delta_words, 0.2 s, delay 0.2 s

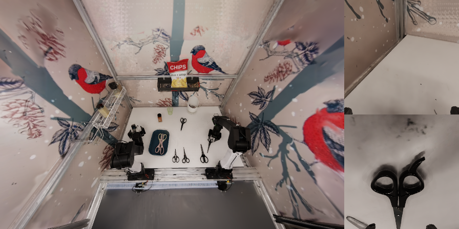R 365 841 390, -9 96 -25, 90 -3 -43, 43. L -343 777 470, -44 20 88, 90 3 44, 86. Camera 894, 0 77 64, 100 1 0

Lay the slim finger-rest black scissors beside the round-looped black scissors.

R left 5 up 2 near 1 tipleft 1 open 1 L right 0
